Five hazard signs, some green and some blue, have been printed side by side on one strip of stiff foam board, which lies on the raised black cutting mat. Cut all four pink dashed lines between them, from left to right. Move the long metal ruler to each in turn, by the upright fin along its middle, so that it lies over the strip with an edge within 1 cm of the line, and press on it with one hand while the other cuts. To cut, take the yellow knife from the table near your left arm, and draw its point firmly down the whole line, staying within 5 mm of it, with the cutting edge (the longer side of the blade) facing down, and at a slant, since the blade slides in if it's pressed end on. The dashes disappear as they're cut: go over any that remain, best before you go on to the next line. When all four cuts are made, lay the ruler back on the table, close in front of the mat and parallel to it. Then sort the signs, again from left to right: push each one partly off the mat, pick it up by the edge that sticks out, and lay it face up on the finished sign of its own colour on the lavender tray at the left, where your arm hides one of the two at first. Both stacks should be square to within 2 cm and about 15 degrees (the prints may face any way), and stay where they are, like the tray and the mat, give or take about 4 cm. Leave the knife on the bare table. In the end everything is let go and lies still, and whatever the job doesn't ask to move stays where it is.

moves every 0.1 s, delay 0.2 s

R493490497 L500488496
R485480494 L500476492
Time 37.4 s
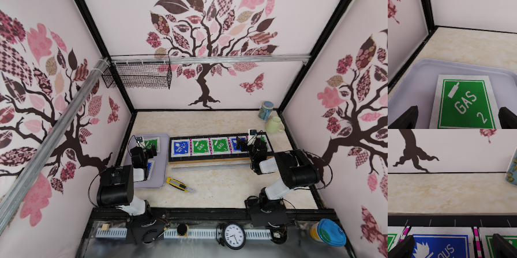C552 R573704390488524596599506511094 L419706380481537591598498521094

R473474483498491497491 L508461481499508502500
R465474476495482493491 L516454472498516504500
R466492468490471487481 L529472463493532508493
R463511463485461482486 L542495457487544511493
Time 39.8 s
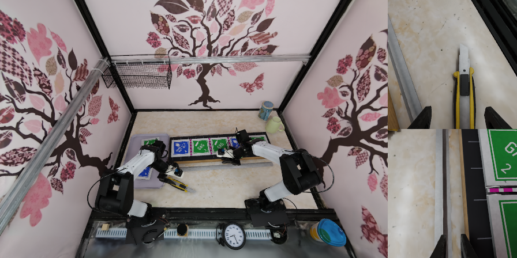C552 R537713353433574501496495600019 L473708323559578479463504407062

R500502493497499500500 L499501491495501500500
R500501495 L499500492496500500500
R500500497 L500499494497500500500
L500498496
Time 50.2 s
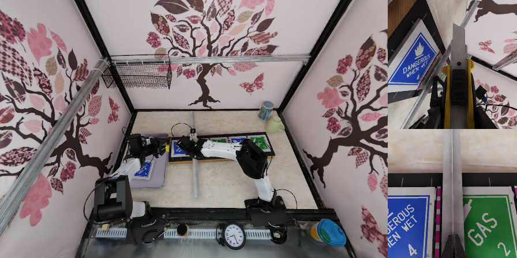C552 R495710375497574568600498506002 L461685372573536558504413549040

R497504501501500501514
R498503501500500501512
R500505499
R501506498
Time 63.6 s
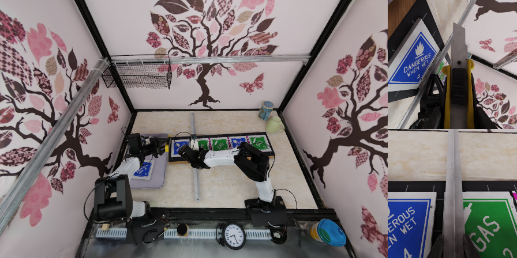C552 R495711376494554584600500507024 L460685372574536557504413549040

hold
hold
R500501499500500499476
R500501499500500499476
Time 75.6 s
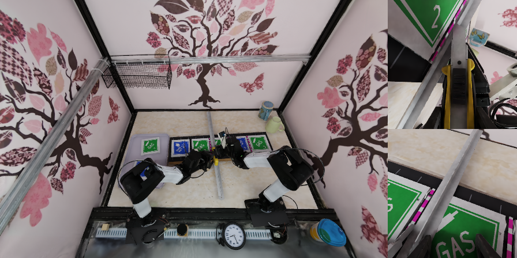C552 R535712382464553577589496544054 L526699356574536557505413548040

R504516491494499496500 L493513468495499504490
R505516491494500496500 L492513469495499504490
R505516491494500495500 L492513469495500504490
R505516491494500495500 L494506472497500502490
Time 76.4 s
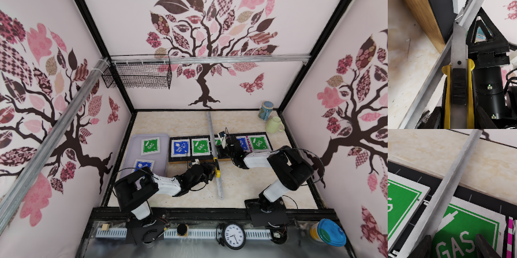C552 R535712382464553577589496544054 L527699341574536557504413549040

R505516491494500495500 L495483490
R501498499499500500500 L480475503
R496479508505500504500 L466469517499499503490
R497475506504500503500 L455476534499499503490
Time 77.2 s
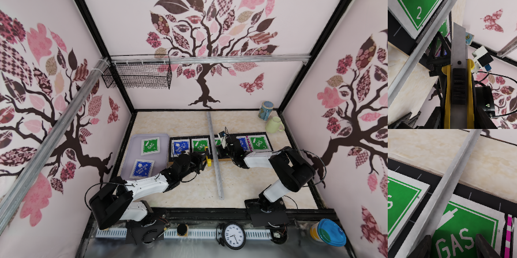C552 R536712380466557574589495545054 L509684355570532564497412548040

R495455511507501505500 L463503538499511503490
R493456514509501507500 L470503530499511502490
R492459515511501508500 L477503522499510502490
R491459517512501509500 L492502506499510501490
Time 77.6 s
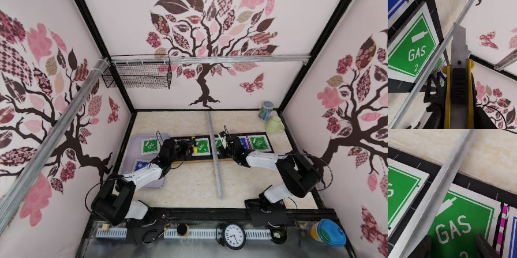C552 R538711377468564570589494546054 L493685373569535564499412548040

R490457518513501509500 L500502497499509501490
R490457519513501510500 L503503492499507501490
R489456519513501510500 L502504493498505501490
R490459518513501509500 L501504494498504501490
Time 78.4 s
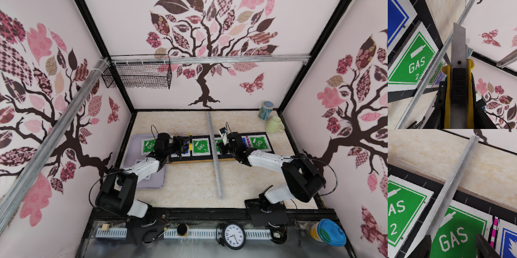C552 R536702380465555575589495545054 L492685374574536557504413549040

R499499502
hold
R501502500
R501503500 L499498501
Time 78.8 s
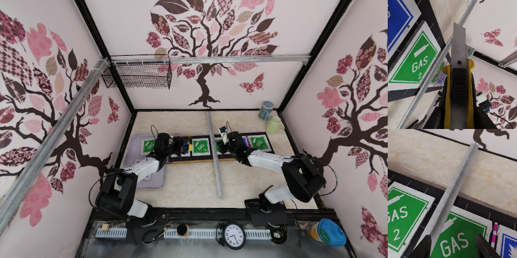C552 R535701381463553577589496545054 L492686373574536557504413550040

R502503500 L499498501
R502503500 L500498501
R501503499
R500503499
R500503499
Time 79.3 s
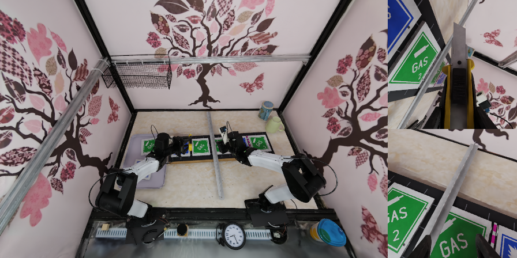C552 R535701381464553577589496545054 L491686374574536557504413550040

R500503499
R500503499
R500503499
R500502499
R500502499
hold
R500502499
R497502498499504500500
R493501497499507500500
R489501496499513501492
R487499496500518501492
R489497498500523501490
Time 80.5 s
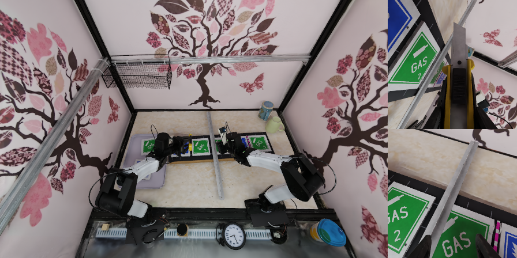C552 R533702380466554577591497542052 L491686374574536557504413549040

R493497499500526501494
R496498500500527501491
R498499498500528500494
R504506499500522499500
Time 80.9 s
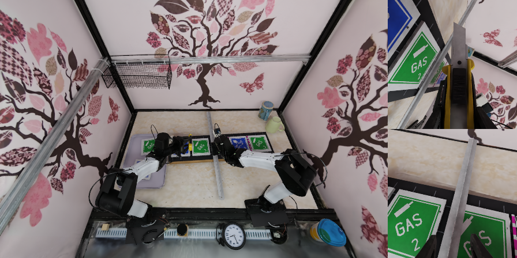C552 R525702378478554581597500526039 L491686374574536557504413549040

R509512499501515498500
R514514500501510498500
R512514500501507497500
R509514499501505498500
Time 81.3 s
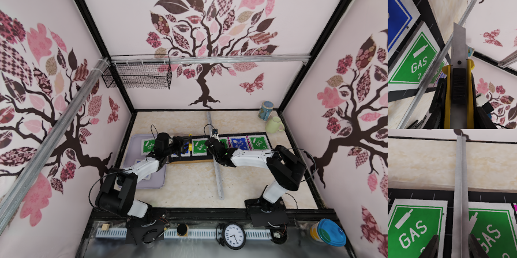C552 R523704378490555583599501511037 L491686374574536557504413549040

R508514500502503498500
R507514499502502498500
R506513499502502498500
R505510500502502498487
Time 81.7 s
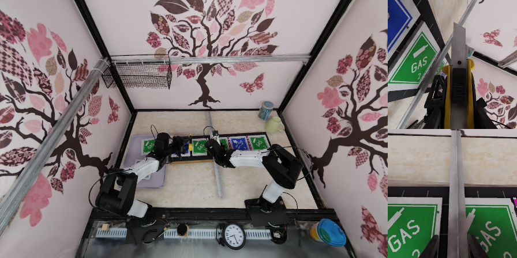C552 R524708378492555583600501509037 L491686374574536557504413550040

R505508500502502498487
R506505500501502498493
R506504499501502497500
R506503499501502497500
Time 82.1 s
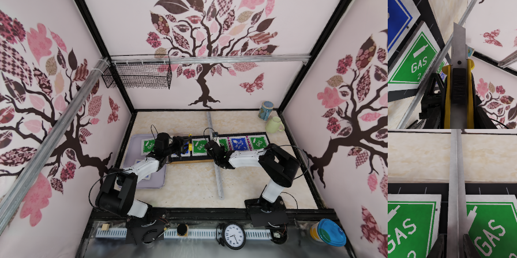C552 R524710378492555583600501509024 L491686374574536557504413550040

R506503499501502497500
R506503499501502497500
R506503499501502497500
R506503499
R504502498
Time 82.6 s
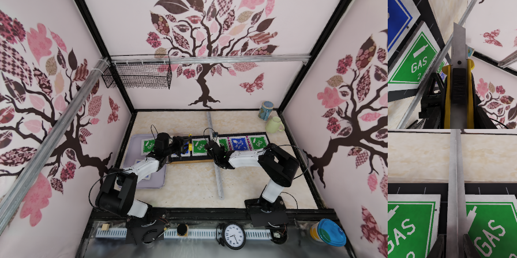C552 R524711378493554584600500508024 L491686374574536557504413550040

R502501499
hold
hold
hold
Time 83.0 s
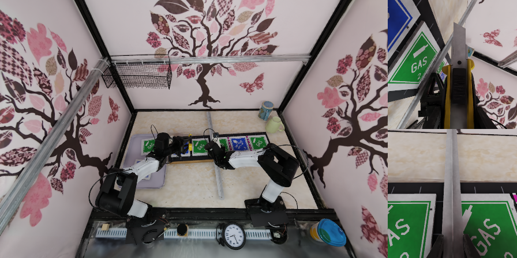C552 R526711378495554584600499507024 L491686374574536557504413550040

R499501499500500500476
R500501499500500500476
R500501499500500500491
hold
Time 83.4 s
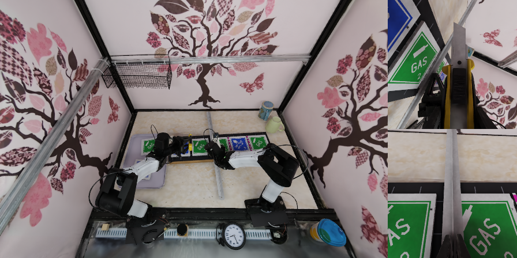C552 R525711378495554584600498507002 L491686374574536557504413550040

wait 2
R500494500
R500488500
R500478500
R500467500
R499457501
R496448503502500503498
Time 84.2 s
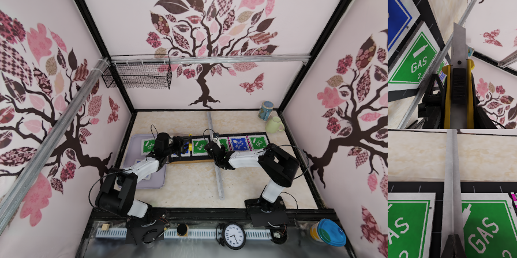C552 R527710377497555583600496507002 L491686374574536557504413550040

R513450508503500505498 L509500500
R532456512503500504498 L518500499
R549471515502500503498 L532500500
R557484516 L540502502
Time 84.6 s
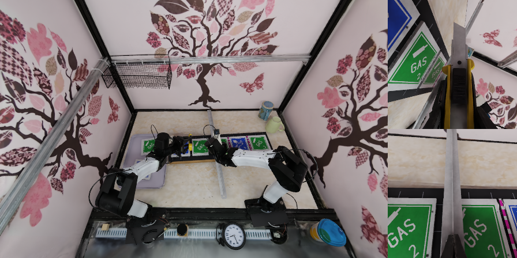C552 R529700378495555583600498507002 L493685374574536558504413549040

R552494514 L544507505
R545492516503495502498 L542511507498498501490
R530492517506494504498 L541512508497497501490
R518493517508494505498 L541511508498497501490
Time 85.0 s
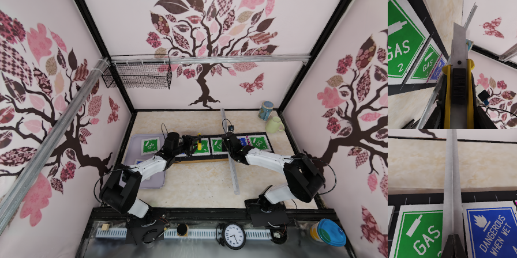C552 R551702381502560580600495501002 L508683373576534555505412547040

R502497514509493505498 L535510508498496501490
R494499513509494505498 L528510506498496501490
R491497514509496505498 L514512506498496502490
R492495514508497505498 L505513505498497502490
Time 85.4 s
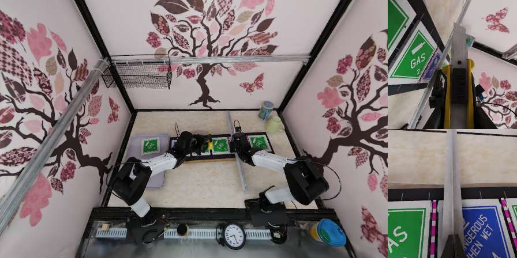C552 R558708382500560580600495504002 L521682374576534555504412547040

R493490514509498505498 L500514505498498502490
R495491511507498504498 L499514503498498502490
R496491510506498504498 L500514503497499502490
R497490508505499503498 L500514502497499502490
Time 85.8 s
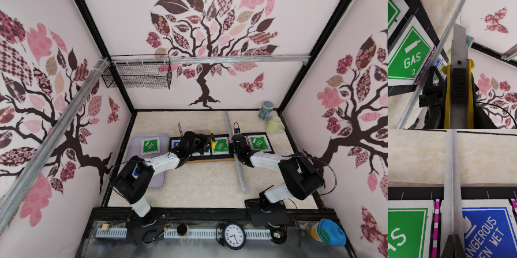C552 R557710383498557582600496505002 L522682375575533557504412547040

R497490508504499503498 L500513502498499502490
R497490507504499503498 L500508501
R497490507504499503498 L500503501
R497489507504499503498
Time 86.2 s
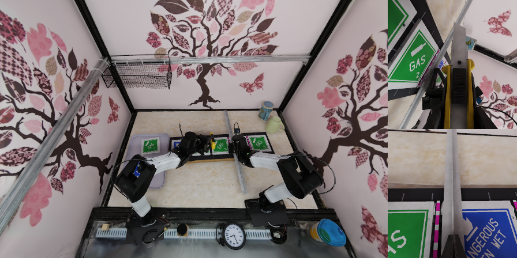C552 R556710384498557582600497505002 L522685376574536557504413549040

R498490507504499502498
R498490506504499502498
R498491506503499502498
R498493504
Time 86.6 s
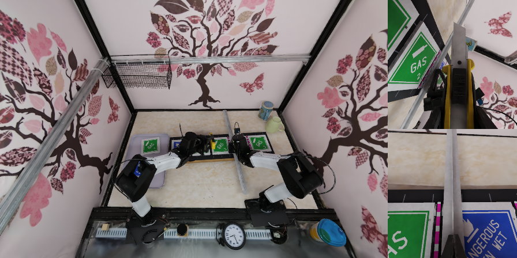C552 R556710384496556583600498506002 L522685376574536557504413549040

R499494503
R499494502
R499494502
R499495502
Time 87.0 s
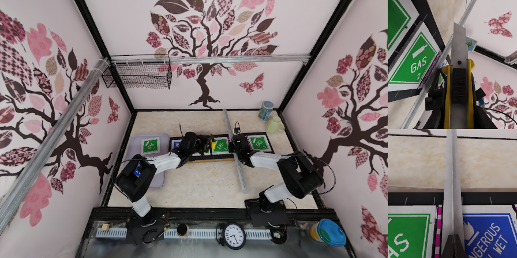C552 R556709385495555583600499507002 L522685376574536557504413549040

R499495502
R499495502
R499495502
R500496502
R500498501
hold
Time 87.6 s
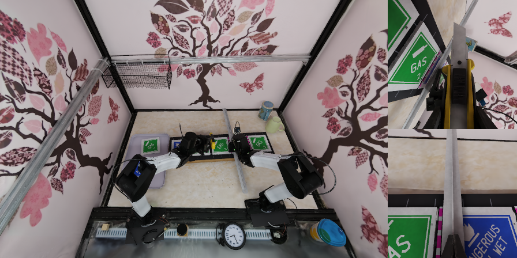C552 R556708386495554584600499507002 L522686376574536557504413549040

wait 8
R501505498
R501509498
R501511497
R501513496
R501514496499501500514
R502515495499501499514
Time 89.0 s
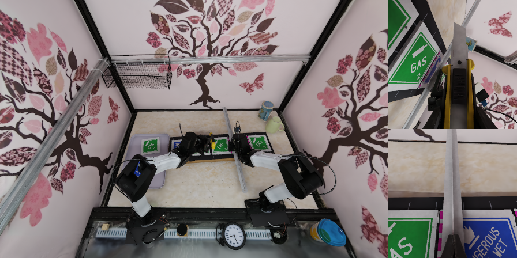C552 R555707386494553585600500507002 L522685376574536557504413549040

R502514495498501499511
R504518492496501498500
R505521490494500497500
R504522489494500497500
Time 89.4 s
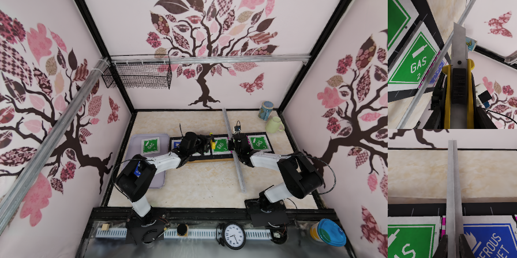C552 R555705388493549587600502507015 L522685376574536557504413549040

R504512490494500497513
R503499492496500498513
R503481496498501499507
R502467498
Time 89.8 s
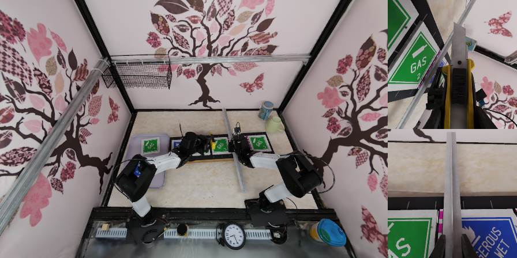C552 R556709385495553585600500506027 L522685376574536557505413549040

R500463501
R500468500
R504486498497497498505
R508497498496493497505
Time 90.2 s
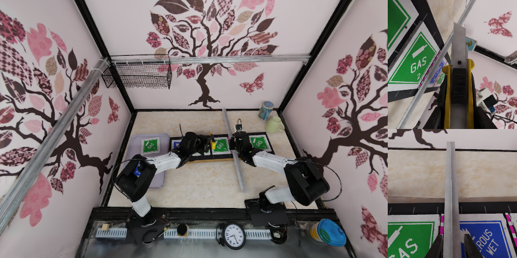C552 R556699386495551586600501506027 L522685376574536557505413549040

R510500500497486497510 L511502500
R511500503499480498508 L522504500
R509500502500476498512 L540508501
R505502501500472498508 L550510502
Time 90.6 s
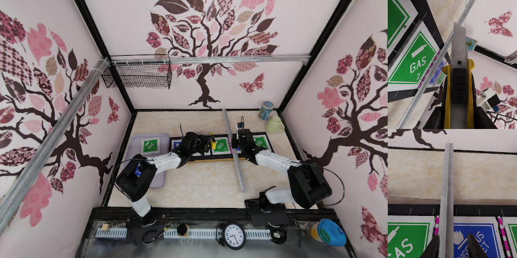C552 R561699387491554584599499511039 L525686376574536556505413548040

R501500502501470498512 L554512505
R499499502502469498509 L552511506498497499490
R493505501502475499505 L538511507498496499490
R488509500502481500500 L526513506498495499490
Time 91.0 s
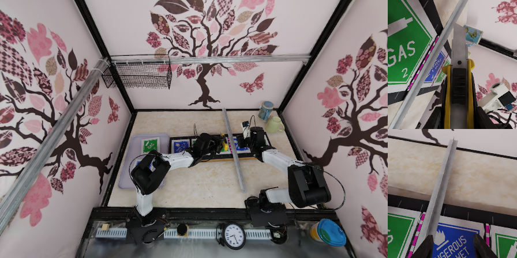C552 R568701389477555580595497530054 L545689375576535554507412547040

R486511501503487501500 L513515505497495500490
R489514500503491501500 L509515505497496501490
R492515498502494501500 L507511505498496500490
R493511499502495501500 L506507504499497500490
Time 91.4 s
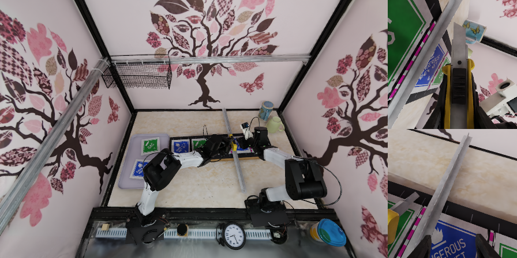C552 R567706389468555577591496541054 L553693376576535555506412548040

R494503500503496501500 L503506502
R494499501502496501500 L500504502
R495498500502496501500 L498503502
R495500499501497501500 L498503502
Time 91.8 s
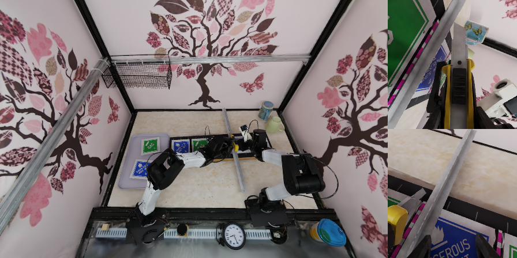C552 R567709389467555577591495542054 L555694377575535556506412548040

R495500498500497501500 L498502502
R495501497500497501500 L498502502
R496502497499497501500 L498503502
R497502497 L499502501
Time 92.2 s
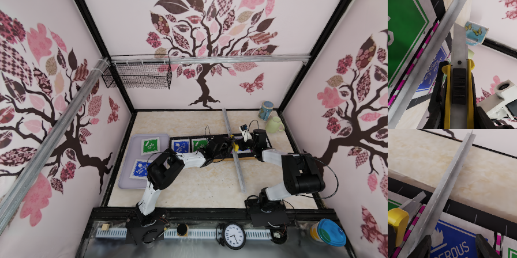C552 R566708390467554578590495542054 L555694377575535556505412548040

R498501498 L499502501
R499501499 L499502501
L499502500
hold
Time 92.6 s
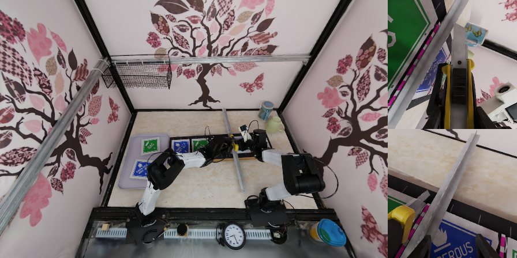C552 R565708389464553577589496545054 L555694377574536557505413549040

hold
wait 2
R499505499
R498509499500499500500
R498512500
